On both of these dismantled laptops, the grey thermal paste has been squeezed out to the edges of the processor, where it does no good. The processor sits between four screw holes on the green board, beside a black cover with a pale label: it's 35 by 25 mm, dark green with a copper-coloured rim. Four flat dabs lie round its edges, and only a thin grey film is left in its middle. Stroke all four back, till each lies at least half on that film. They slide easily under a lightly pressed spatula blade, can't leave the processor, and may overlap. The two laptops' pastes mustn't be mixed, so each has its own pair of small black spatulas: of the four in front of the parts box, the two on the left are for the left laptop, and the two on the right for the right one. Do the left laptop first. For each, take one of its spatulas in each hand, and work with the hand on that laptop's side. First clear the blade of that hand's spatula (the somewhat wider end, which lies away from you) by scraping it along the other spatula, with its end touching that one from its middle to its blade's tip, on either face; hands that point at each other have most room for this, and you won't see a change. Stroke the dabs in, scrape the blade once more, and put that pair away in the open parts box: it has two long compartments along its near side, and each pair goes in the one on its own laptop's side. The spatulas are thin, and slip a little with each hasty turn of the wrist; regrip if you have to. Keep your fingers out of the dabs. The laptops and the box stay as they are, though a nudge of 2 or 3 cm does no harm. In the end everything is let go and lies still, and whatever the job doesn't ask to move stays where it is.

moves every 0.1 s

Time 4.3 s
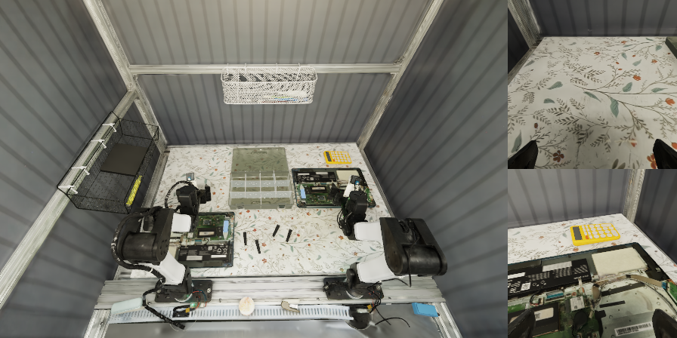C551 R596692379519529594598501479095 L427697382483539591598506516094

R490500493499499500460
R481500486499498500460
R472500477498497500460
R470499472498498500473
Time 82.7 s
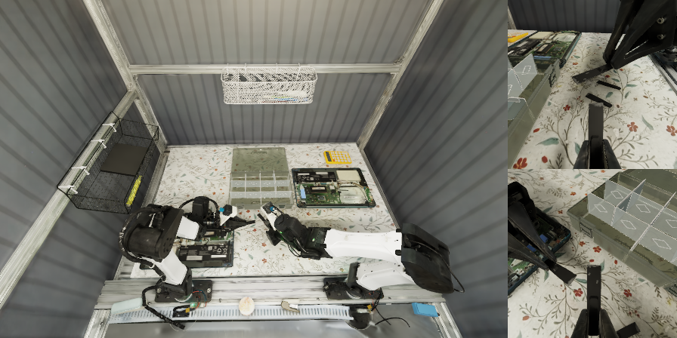C551 R508691335446558561574498567010 L488698339597521508509496401010

L507497492502504496491
L504498493502503497491
L501499495502502497491
L500500494501502498491
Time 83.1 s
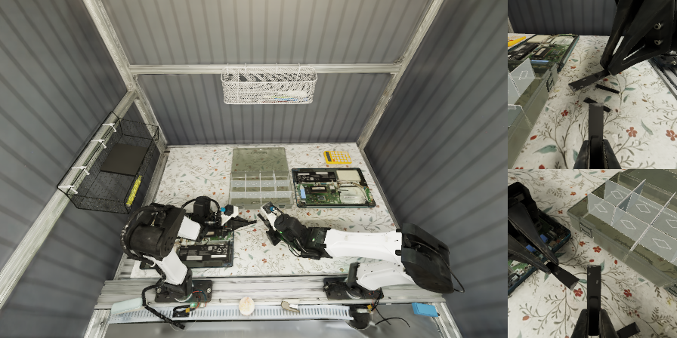C551 R508691335446558561574498567010 L489697339598519507508497400010

L500501493501502498491
L500501493501502498491
L500500494
L501498496501502498491
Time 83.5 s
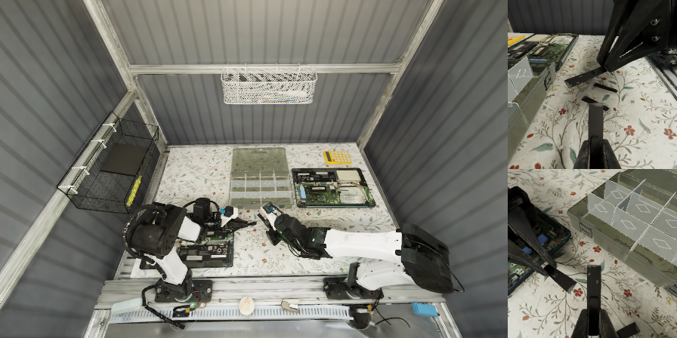C551 R508691335446558561574498567010 L489698337598518507508497400010

L501497497
L501498498
hold
hold
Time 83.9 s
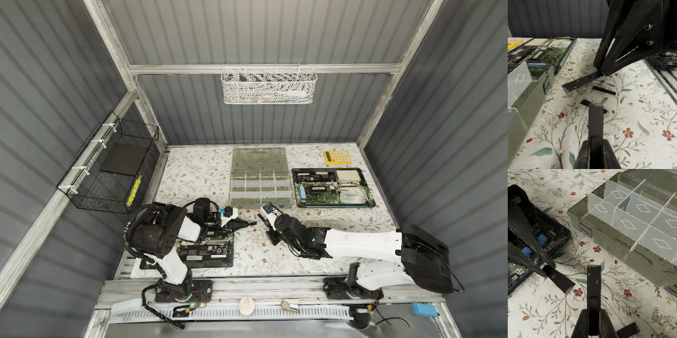C551 R508691335446558561574498567010 L490697337598517506506498400010

hold
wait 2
L503500501
L506499502
L511497503
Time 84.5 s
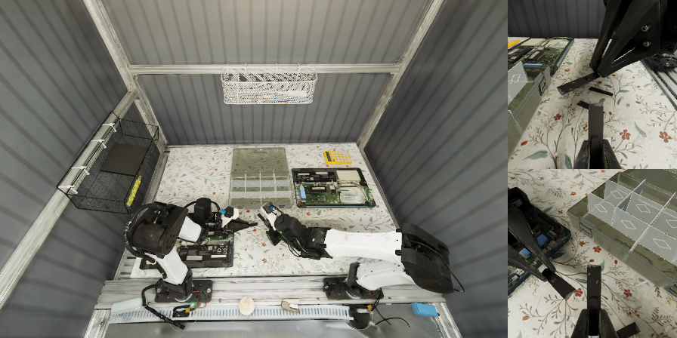C551 R508691335446558561574498567010 L491697336599517504504496400010

L512496507
L511495510502497501491
L508495513502496501491
L507491514503496501491
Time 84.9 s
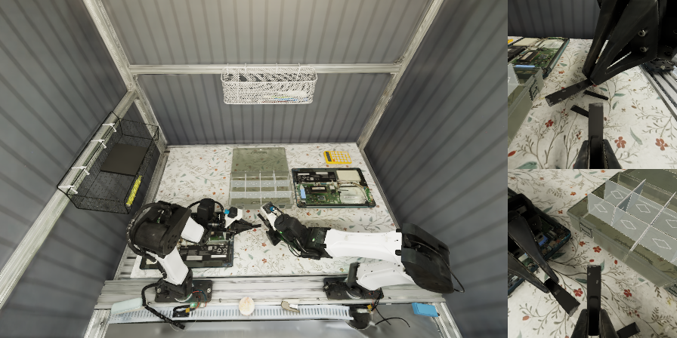C551 R508691335446558561574498567010 L494697335599517502503494400010

L506488515503496501491
L504487514504496500491
L502486512503496500491
L501488511503496501491
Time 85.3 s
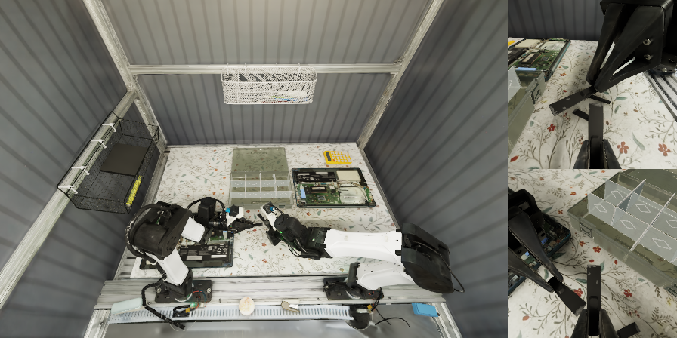C551 R508691335446558561574498567010 L495695336599517502503494400010

L501490511503497501491
L501492511503497501491
L501494510503497501491
L501494510503497501491
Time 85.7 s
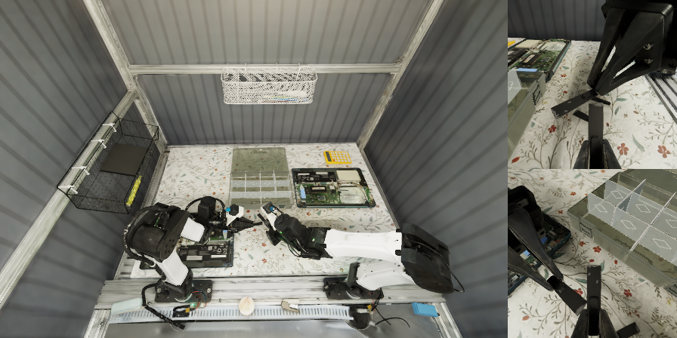C551 R508691335446558561574498567010 L495694336598517502504494400010

L501494510504497500491
L501494509504497500491
L501496506503498500491
L500496504
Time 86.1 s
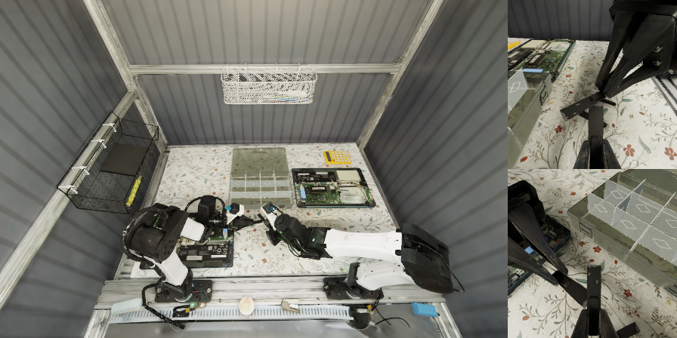C551 R508691335446558561574498567010 L495694338598518505506496400010

L501496502
L501497501
L501498501
L500498500
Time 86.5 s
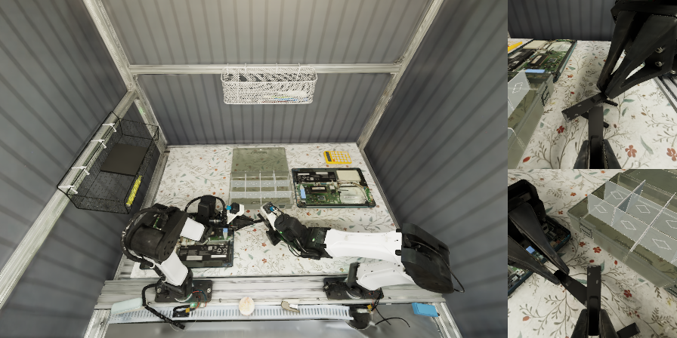C551 R508691335446557561574499567010 L495693338598518506506496400010

L500498500
L500498500
L500498500
L500498500
L500498500
L500498500
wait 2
L497498503501499500491
L494498507501498500491
L492498509500496500491
R501502499 L490499511500495500491
R501503499 L489500511500495500491
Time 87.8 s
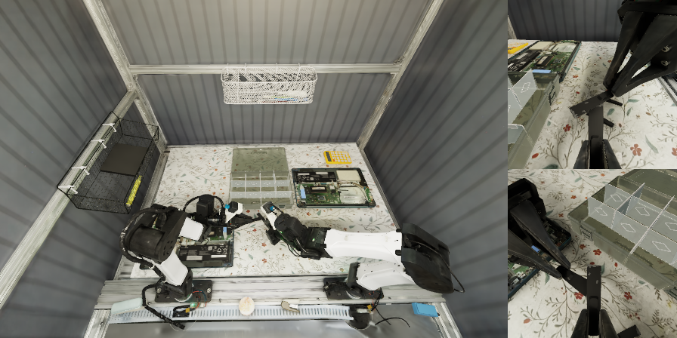C551 R507690335445556562574499567010 L494693340598518509509497400010

R501503498 L488500511500495500491
R502504498 L488500511500495500491
R502504499 L488500511500495500491
R502504499 L489500511500495500491
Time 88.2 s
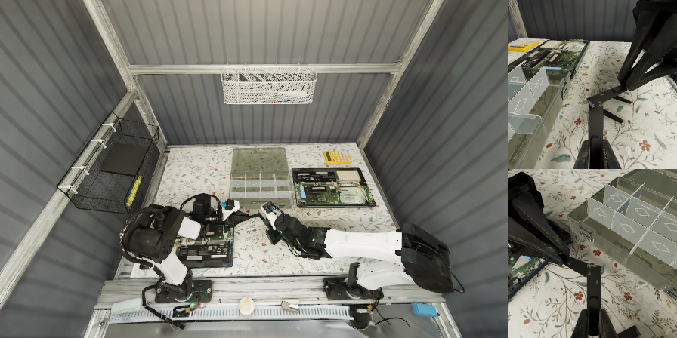C551 R507690336445556562575499567010 L490693343597518514515498401010

R502504499 L489500511500495500491
R501504498 L488500511500495500491
R502504498 L487500511500495500491
R502504498 L480499512499494503491
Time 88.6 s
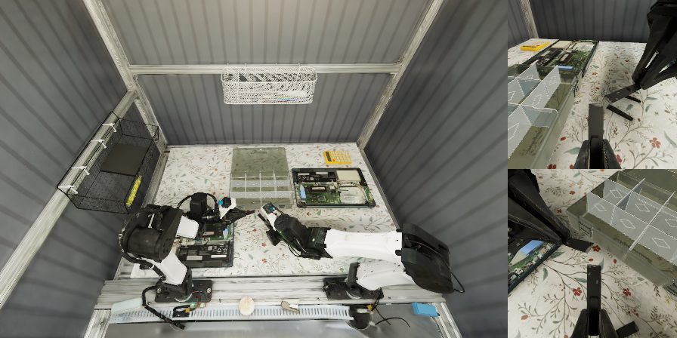C551 R509692335447559561574498567010 L487692347597517520520500402010

L474500510496493506491
R496495502501500503491 L465504508493491509491
R496494502502500504491 L459510505488490511491
R496494502502500504491 L457518501484489513491
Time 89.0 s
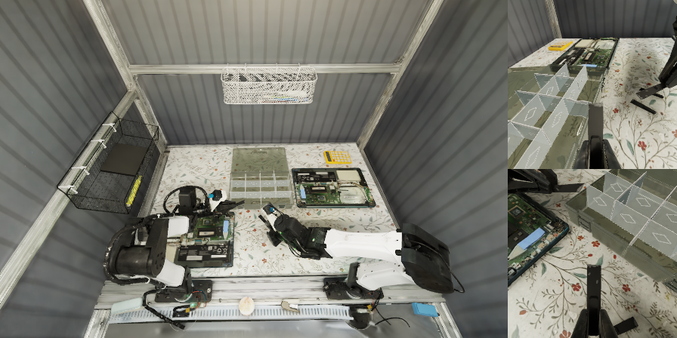C551 R509692335448560560574497567010 L475686354592522532531507405010

R492494508500497502491 L461521497483490512491
R489495513499493499491 L466523494483491511491
R483496523497487494491 L470523493483492510491
R476493530496481491491 L472521494484493510491
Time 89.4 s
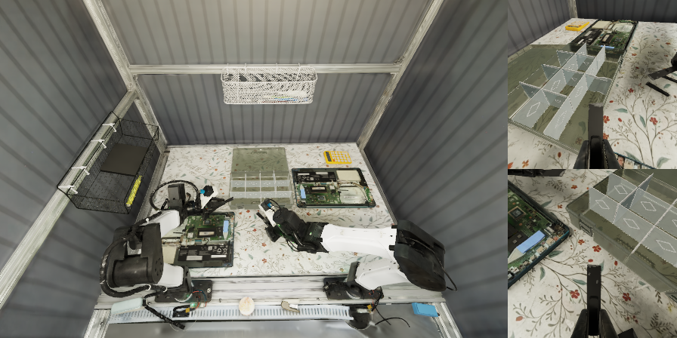C551 R506692340446562556570497571010 L464687357586533540541504409010

R472493531494477488491 L476517494486494508491
R473498527493473486491 L480516492487495507491
R475503523492472485491 L485516490488496505491
R479507521491471484491 L488515490489497504491
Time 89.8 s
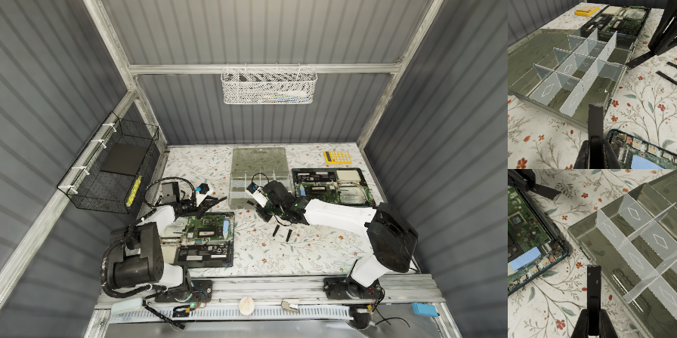C551 R497690353443571542554494584010 L458688358581540543545503411010

R480508520490471483491 L490513491490497504491
R482507519489471483491 L490511492490497503491
R484507517489472482491 L492511492490497503491
R487509515488472482491 L492510492491497502491
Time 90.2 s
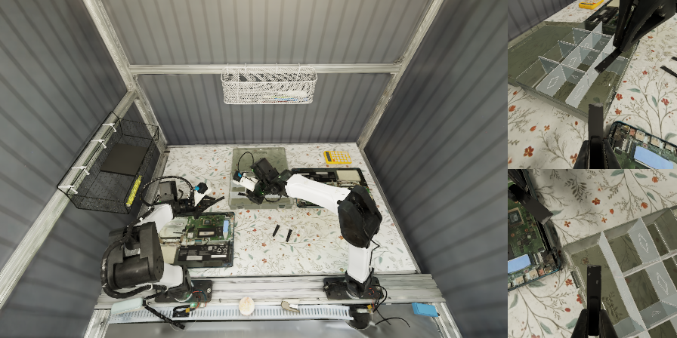C551 R487689366445580524531493595010 L455688359579543544548503412010

R492517510488474483491 L494510492491498501491
R497525505488477484491 L495510492492498501491
R506537494488483486491 L497510492492499501491
R510540487490489490491 L498510491492499500491
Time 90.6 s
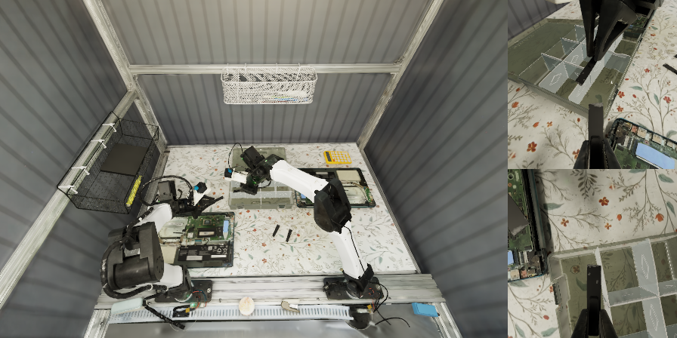C551 R483695372452587510512495599010 L454688359578544545548503413010

R511538485491493493491 L498510491492499500491
R508529489493496496491 L498510491492499500491
R505525493495497498491 L499510491492499500491
R504524495496498498491 L499509492493499500491
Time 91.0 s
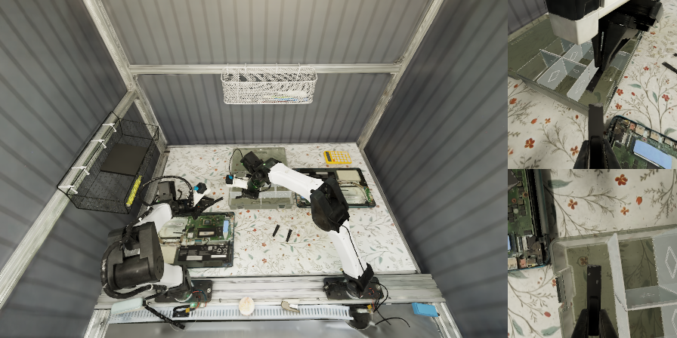C551 R484701370455589506509498600010 L454689358577545544549502413010

R504523495496498498491 L500507493494500499491
R503521496496499499491 L500505495496500499491
R504521496496499499491 L500504497
R504521495496499499491 L501503499
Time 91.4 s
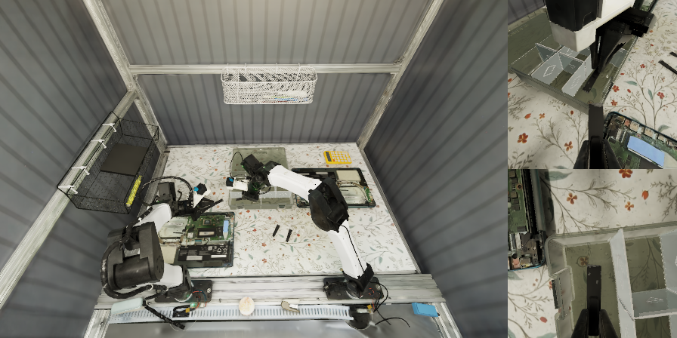C551 R485705370455589506508498600010 L454690357577547542549498413010

R504520496496499499491 L501502500
R504519496496499499491
R504516496496499499491
R504514495495499498491
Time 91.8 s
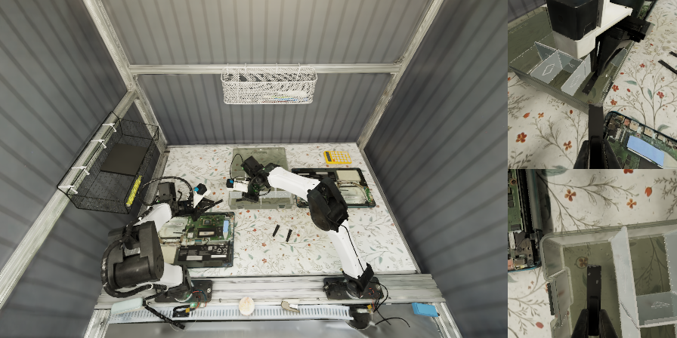C551 R484707370455589506508497600010 L454690357577547542549497413010

R504512495495499498491
R504511495495499498491
R504509495496499499491
R504508495496499499491
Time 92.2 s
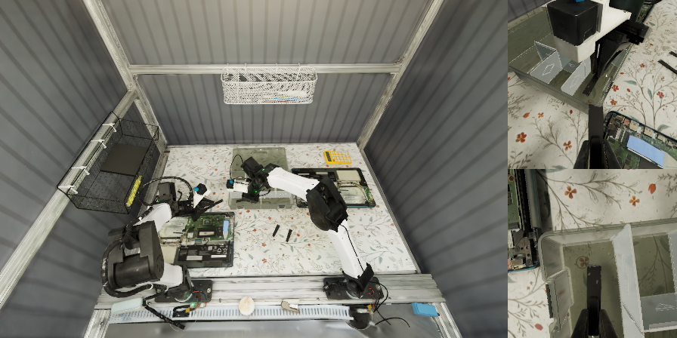C551 R485708370455589505508498600010 L454690357577547542549497413010

R504507496496499499491
R504507496497499498491
R504505496497500498491
R502501497
